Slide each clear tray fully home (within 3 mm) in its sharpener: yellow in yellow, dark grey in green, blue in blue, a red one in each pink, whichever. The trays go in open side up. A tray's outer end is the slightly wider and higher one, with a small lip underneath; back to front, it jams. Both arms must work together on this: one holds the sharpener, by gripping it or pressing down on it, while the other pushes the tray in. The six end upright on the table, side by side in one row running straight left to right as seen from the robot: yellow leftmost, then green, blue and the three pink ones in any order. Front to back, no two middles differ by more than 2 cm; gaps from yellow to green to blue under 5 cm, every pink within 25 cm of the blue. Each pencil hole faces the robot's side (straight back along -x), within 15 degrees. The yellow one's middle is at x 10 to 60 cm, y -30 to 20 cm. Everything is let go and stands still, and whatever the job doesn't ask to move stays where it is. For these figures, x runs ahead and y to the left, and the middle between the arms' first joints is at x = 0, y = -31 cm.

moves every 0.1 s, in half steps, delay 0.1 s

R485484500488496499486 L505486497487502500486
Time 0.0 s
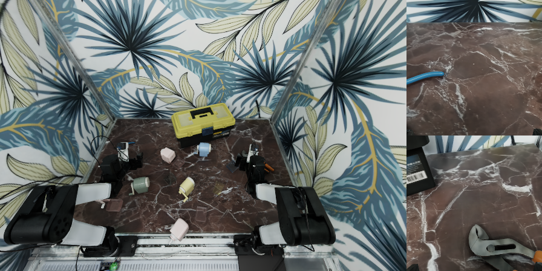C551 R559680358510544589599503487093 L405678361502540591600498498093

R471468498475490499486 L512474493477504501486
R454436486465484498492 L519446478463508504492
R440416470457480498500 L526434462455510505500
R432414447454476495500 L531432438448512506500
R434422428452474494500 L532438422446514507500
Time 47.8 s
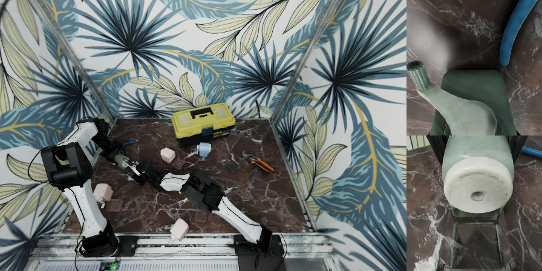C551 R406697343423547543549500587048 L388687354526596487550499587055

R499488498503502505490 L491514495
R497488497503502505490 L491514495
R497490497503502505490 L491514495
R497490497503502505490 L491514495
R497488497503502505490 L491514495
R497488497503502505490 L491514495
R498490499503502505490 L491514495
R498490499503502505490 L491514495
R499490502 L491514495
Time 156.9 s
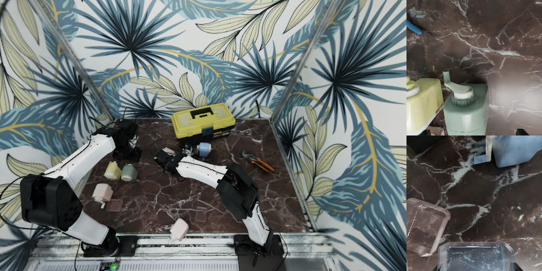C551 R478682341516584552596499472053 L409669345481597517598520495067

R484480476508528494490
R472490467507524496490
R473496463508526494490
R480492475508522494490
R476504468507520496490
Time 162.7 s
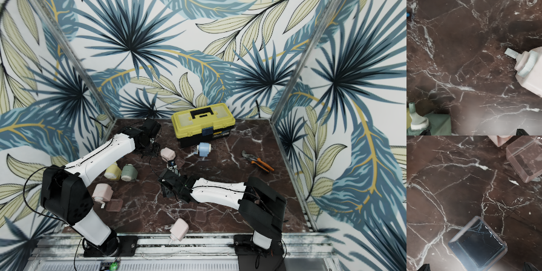C551 R462683319460581543588521542075 L431667356480591536597522496067

R466412515526480531500 L563496548522494496500
R467412513528478533500 L566496545523494494500
R471414512530474532500 L582494547527496493500
R471412514526480531500 L567496541523496494500
R466410515528480531500 L566496538521494492525
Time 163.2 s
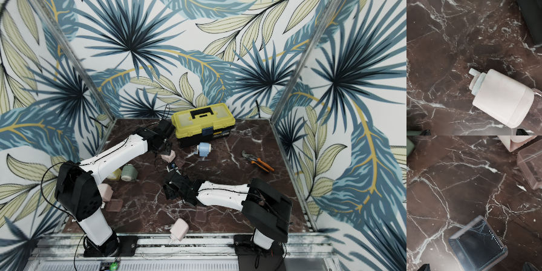C551 R462684319452576544582521554075 L446667360484588545598520495067

R465412513530478534500 L571496542523494492525
R469416512532476532500 L587496543526496491514
R471414512528482531500 L571498534521496492500
R466410515530482532500 L570500531520494489500
R467408513533480535500 L572498532520494487500
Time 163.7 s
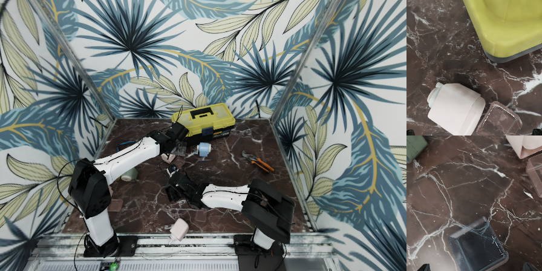C551 R462685319444570544575519563075 L460667362488584553598517495092

R469412512535478536500 L588498534525494487500
R471412514530482532500 L575500529520496489500
R468410516534482533500 L576502527520496487500
R466410515535480536500 L576502527521496485500
R474422511538478534500 L590502527524496484500
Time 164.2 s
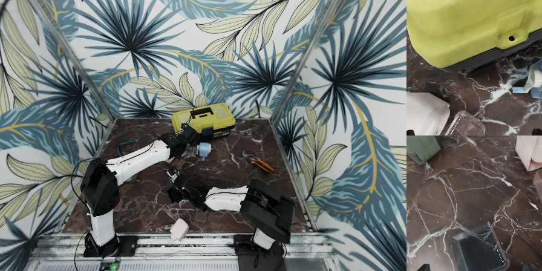C551 R462686319437563546568516572075 L473668363494580560599511495092

R472422510533482531500 L576504525519496487500
R470424510535482531500 L576508525519496485500
R471432508536482532500 L576510525517496484500
R480446504539480530500 L589514524520498483500
R479442508533486529500 L573512520517498486500
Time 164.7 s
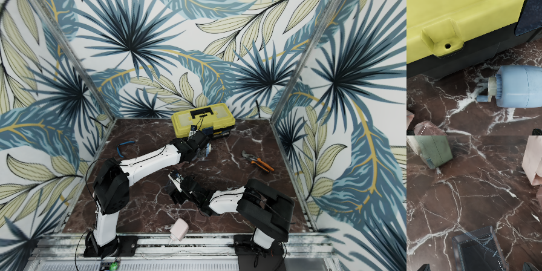C551 R463687318429553547560511579075 L487670364500575566600505494092

R482448505537484530500 L565522519514498489500
R485456502540482533500 L558530521511498491500
R489458501535484529500 L547526524511498493500
R489458503529488523500 L532520520508498494500
R479440508524490524500 L520506518507496496500
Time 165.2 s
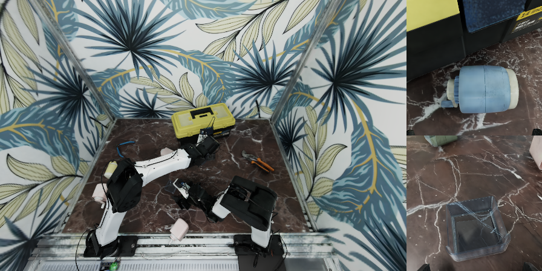C551 R467696316425548546554503584075 L498675364505573569600502491092

R479444508520492523500 L513498520508494494500
R486462504516494517500 L513500519507494496500
R488464505512494516500 L511504518506496495500
R484460506512496516500 L508504515505496497500
R481454507514496517500 L506502508
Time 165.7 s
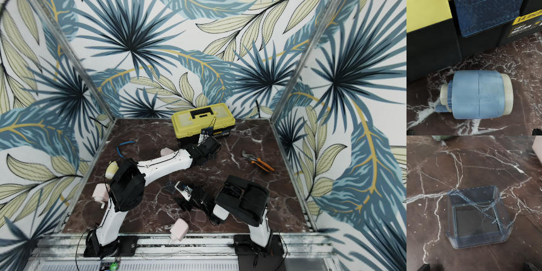C551 R468699315424546546552501585075 L499675365505571570600500492092

R483458508512496516500 L503498505
R486464506511496514500 L501498502
R486468504509496513500
R486470504509496511500
R486470504507496511500
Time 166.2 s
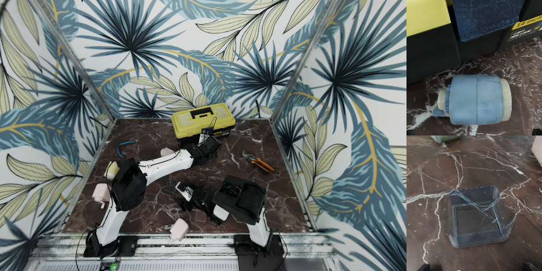C551 R468699315423544546552500586075 L500675366505570571600499494092

R486470506508496509500
R486470506506496508500
R486470504506496508500
R486470504506496508500
R488470505506496508500
R488470505506496508500
R488470505506498508500
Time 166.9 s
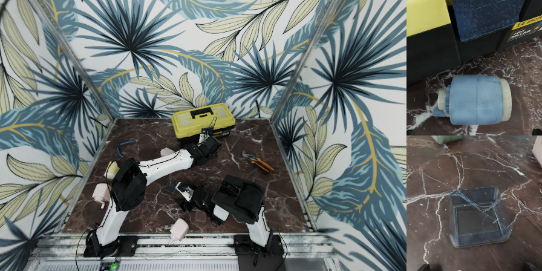C551 R468699314422543546551500586075 L500675366505570571600499494092

R488472507506498508500
R489474507504500507500
R492482506503500505500
R494488505
R497494503
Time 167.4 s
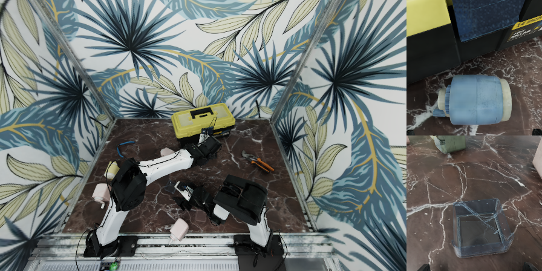C551 R467695315420540546550500587075 L500675366505570571600499494092

hold
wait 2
L504518514501504498500
L508536529501506498500
L506554542501506498500
L503570547498506499500
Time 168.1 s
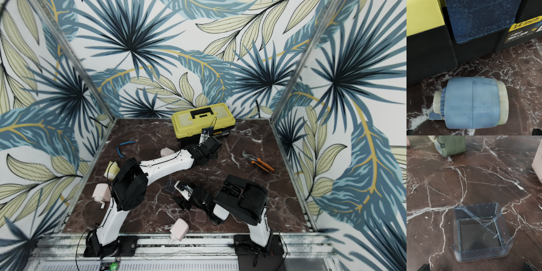C551 R467695315420539546550499587075 L501677368506569572600499493092

L496558547
L500538544501502498500
L504518535
L510506530502502494500
L510494524502504494500
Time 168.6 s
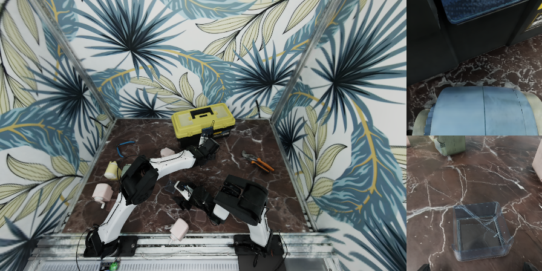C551 R467695315420539546550499587075 L500689373504571570600502492092

L508488523502502494500
L504488520502502494500
L504490516
L502494513
L502494513
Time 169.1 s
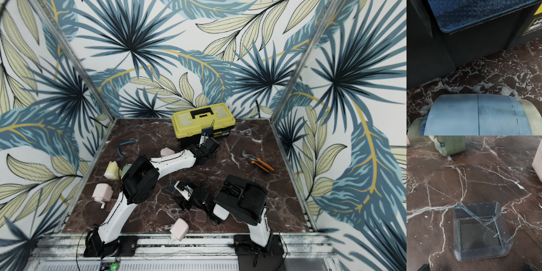C551 R467695315420539546550499587075 L500689374505571571600501492092

L502494513501502496460
L503496511501500496460
L505498506501500498460
L505496504502500499460
L502498501502500499460
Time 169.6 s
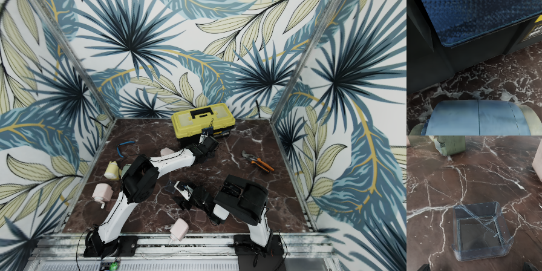C551 R467695315420539546550499587075 L500689376506571570600500491080

hold
L490476499500502500490
L478454498499506502490
L454422493499512504490
L433386486499518504490
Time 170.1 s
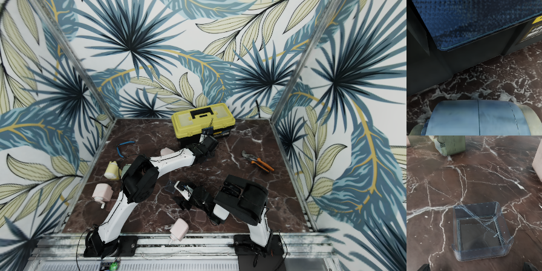C551 R467695315420539546550499587075 L500689376508571570599500489080

L416360479502520501490
L413346476506520495490
L409364463506522495490
L404390451503526497490
L410424444502526499490
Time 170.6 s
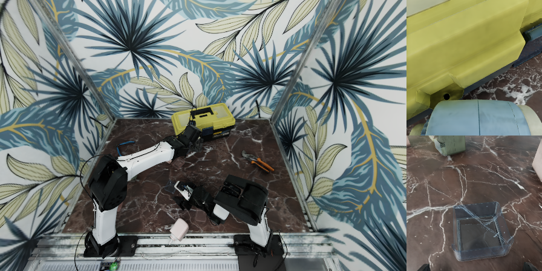C551 R467695315420539546550499587075 L483668373514571569598500480080

L420440445502524499490
L436446448505524497490
L444454448507524496490
L441458445508522494490
L443462446511522493490
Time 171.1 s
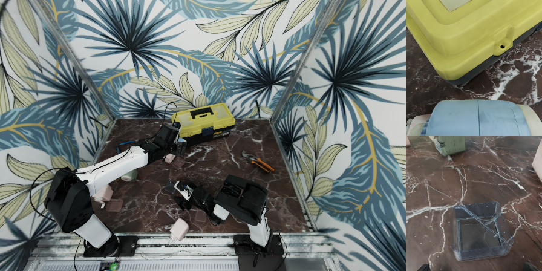C551 R467695315420539546550499587075 L465662363521573565595501468080

L446472444511522491490
L448482443513522491490
L456488445513522491490
L462502447513520491490
L465510450513520491490
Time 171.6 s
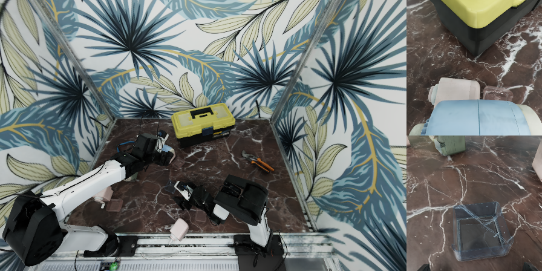C551 R467695315420539546550499587075 L451663351527572564592501460080

L470516454513518491490
L473524457512516493490
L478528460515516492490
L480530461515514492490
L482532463511512493490
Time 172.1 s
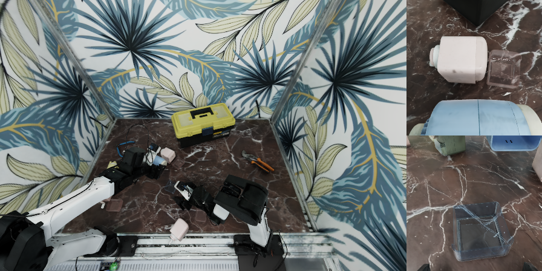C551 R467695315420539546550499587075 L442674341532572561589501454080

L488524471508508494490
L492516479508506494490
L496508484508504494490
L500506492508504494490
L505504497510504495490
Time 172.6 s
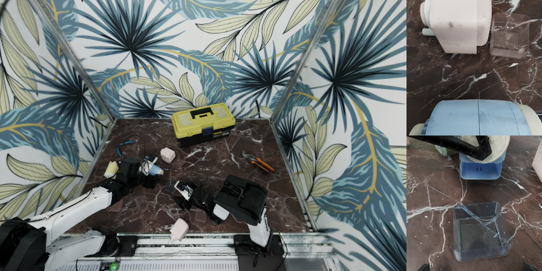C551 R467695315420539546550500587075 L438683334532574559588501452080

L508504502510504495490
L508506502508504494490
L508506502506504493490
L506504500506504493490
L506504500506502495490
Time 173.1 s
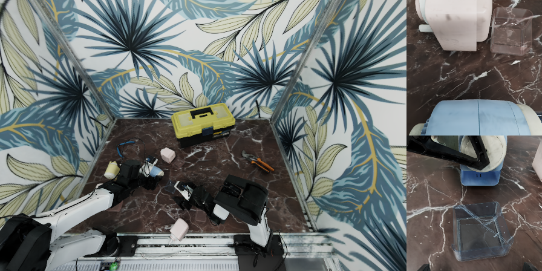C551 R467695315420539546550500587075 L438686335533573560587501451080

L506508500506502495490
L506508500506502495490
L507508498506502495490
L507500498506502495490
L506496500506502495490
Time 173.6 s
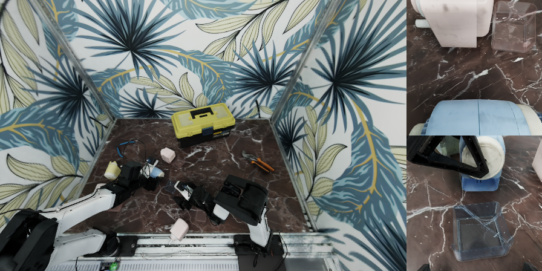C551 R467695315420539546550500587075 L438689335533572561587501451080

L505496497504502495490
L505496497
L506496495
L506496495
L505496497
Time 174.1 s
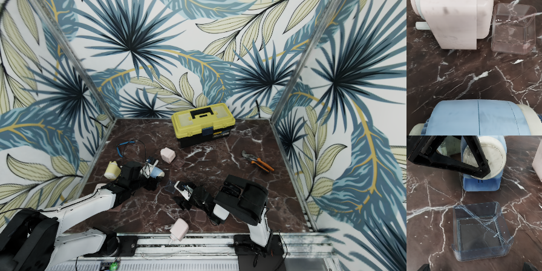C551 R467695315420539546550500587075 L438689335534572561587501451080

L503494497
L503494497
L501496498
L500496500
hold
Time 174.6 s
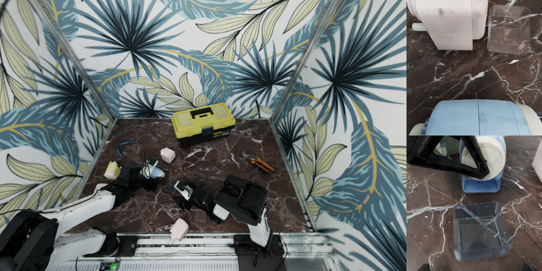C551 R467695315420539546550500587075 L439688334536571561587500450080

hold
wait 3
L498500501499500502514
L498500501499500502514
L499500502499500502513
hold
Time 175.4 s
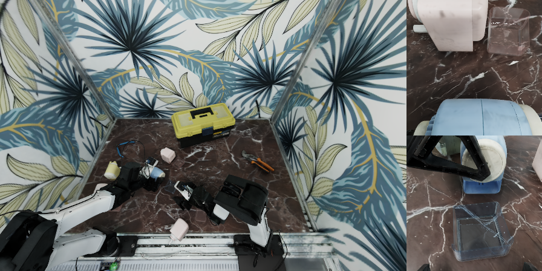C551 R467695315420539546550500587075 L439688334536570562587500450092

hold
hold
L494492492490494499500
L488482484478486496500
L485472475467478492500
L481472467457470489500
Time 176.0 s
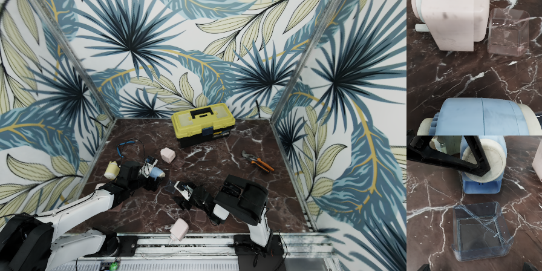C551 R467695315420539546550500587075 L438685334535572560588497452092

L481480465453468488500
L482488463453466488500
L483492466455466489500
L484490468458466487500
L487488473460466488500
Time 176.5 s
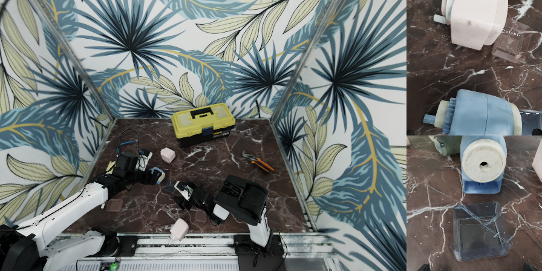C551 R467695315420539546550500587075 L437677333531579552594483471092

L487492473460466488500
L491496474459466490500
L489502474459464492500
L491504474459464492500
L490504476461464492500
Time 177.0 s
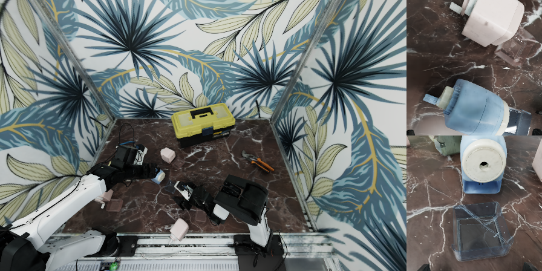C551 R467695315420539546550500587075 L436672332528585544596472493092

L490504476460464494500
L490504478460462494500
L490504478459462496487
L490506478461462497487
L490508478461462497492
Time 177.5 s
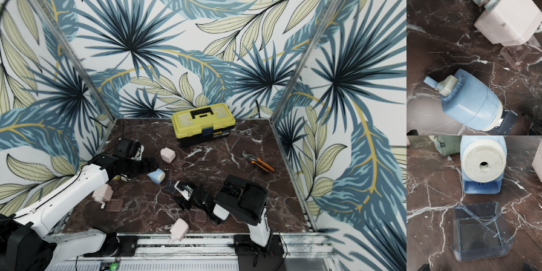C551 R467695315420539546550500587075 L435669333524591535593468518083

L490508478461460499500
L490510478461460499500
L490510478460460501500
L490510478462460501500
L490512478462460503500
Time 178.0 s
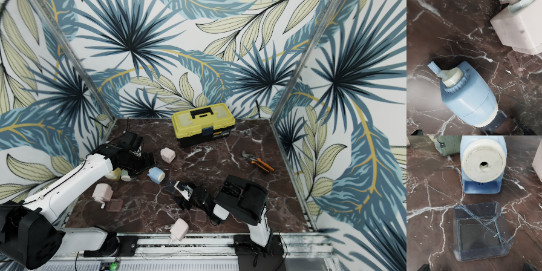C551 R467695315420539546550500587075 L435668333521595525586470542079

L490512478462458503500
L490512478461458505500
L490514478461458505500
L490514478462458508500
L488516476462458508500
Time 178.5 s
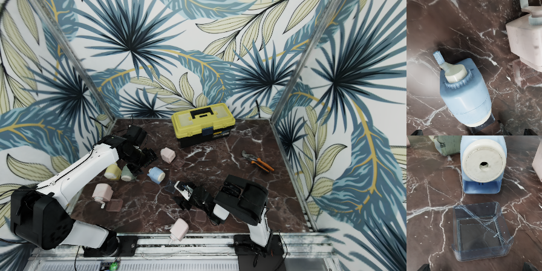C551 R467695315420539546550500587075 L436668335517597515573477564079

L488516476462458510500
L488516476462460510500
L490516478464462510500
L490516478468468509500
L489518480470474510500
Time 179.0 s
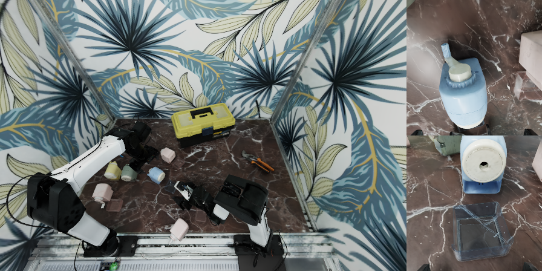C551 R467695315420539546550500587075 L436669337514599505558488581079

L490516478474482509500
L488512476479488508500
L488510471481492507500
L488510471484494506500
L490508472484496506500
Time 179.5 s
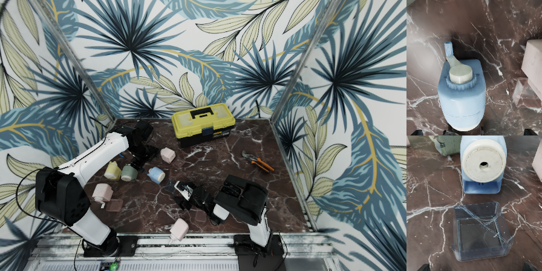C551 R467695315420539546550500587075 L437670338513599501552492585079

L489510474484496506500
L488508476486496506500
L491506481488498505500
L495504488493500502500
L497500495
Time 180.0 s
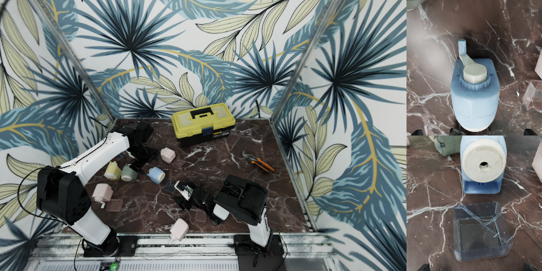C551 R467695315420539546550500587075 L435671335511599495550499586079

hold
hold
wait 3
L511524512504502499500
L519546520509502498500
L519546520509502497500
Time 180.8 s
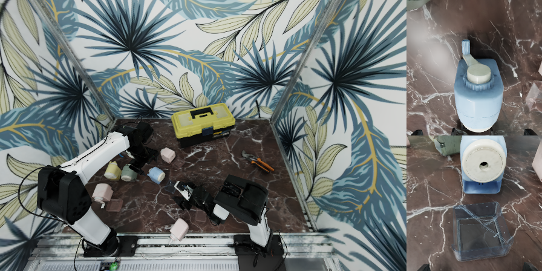C551 R467695315420539546550500587075 L435672335510599495550499587079

L518554510505502497500
L517552505
L518552501
L515542500
L513534500502502499500
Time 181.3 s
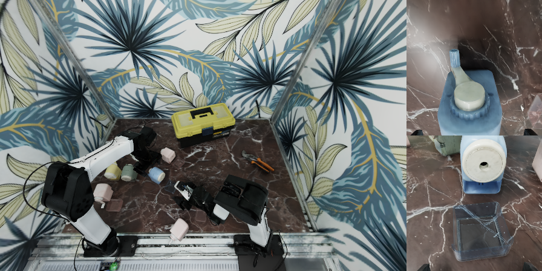C551 R467695315420539546550500587075 L437681336511599496551498586079

L511530499
L510530495
L509532492499502502500
L509524492
L509524492
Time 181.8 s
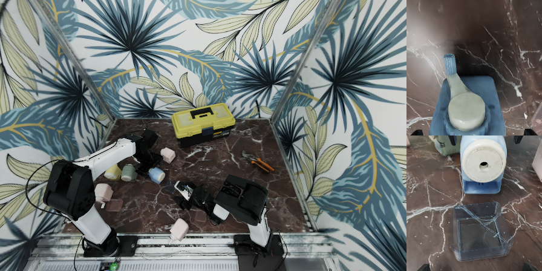C551 R467695315420539546550500587075 L437685336511599496551498586079

L505524489498500501500
L503522488
L503518490
L503514488
L505514491
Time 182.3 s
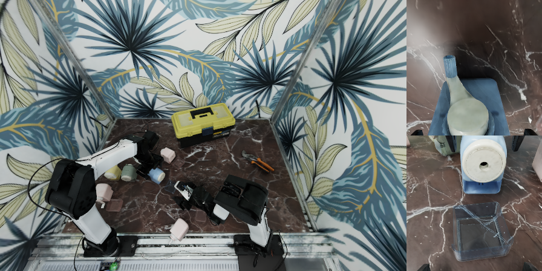C551 R467695315420539546550500587075 L438686335511599495551499586079

L505512491
L504510493
L504510493
L504510493500500500460
L503506497500500500460
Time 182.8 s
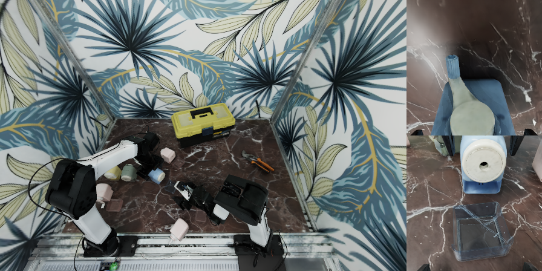C551 R467695315420539546550500587075 L438688334510599494551499586070

L502502501500500500460
L502502501500500500460
L500502500500500500460
L500502500500500500460
hold
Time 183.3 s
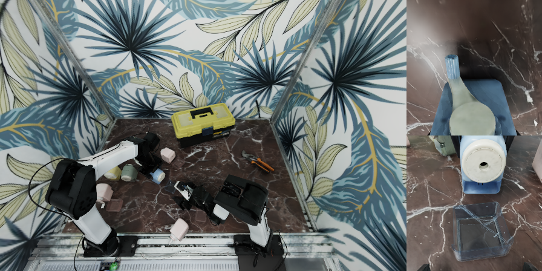C551 R467695315420539546550500587075 L438688334510599494551499586055

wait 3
R494506500500484500500 L500504500
R487512502500470500500 L500506500
R486516512500470500500 L500506500
R486524511501476496500 L500506500
R491530495498482493500 L500506500
R493528489498488493500 L500506500
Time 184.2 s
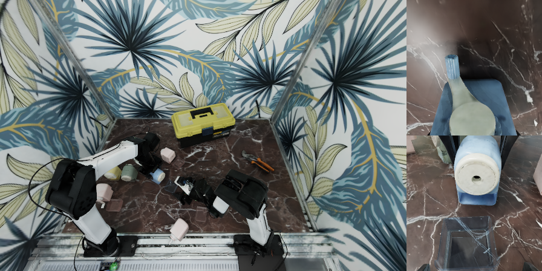C551 R465694320416536539542500591075 L438688334510599494551499586055

R494528492498492493500 L500506500
R497528495498496493500 L500506500
R500528494498496493500 L500506500
R500526492496496493500 L500506500
R500524492498496493500 L500506500
